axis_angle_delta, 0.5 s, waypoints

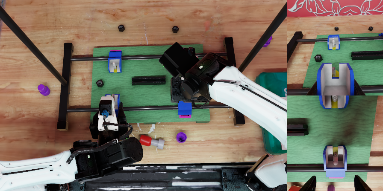R 246 -104 103, 17 1 -99, -1 -100 -1, 57. L 207 115 109, 93 -1 -36, -2 -100 -2, 42. Camera -7 3 846, 32 3 -95, -1 -100 -3

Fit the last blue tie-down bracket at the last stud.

right position: 0.0 0.0 0.0; rotation: 0.76 -0.61 0.20 0.1; gripper: 5.7
left position: 0.2 0.7 0.1; rotation: -0.30 -0.81 0.50 3.3; gripper: 2.9
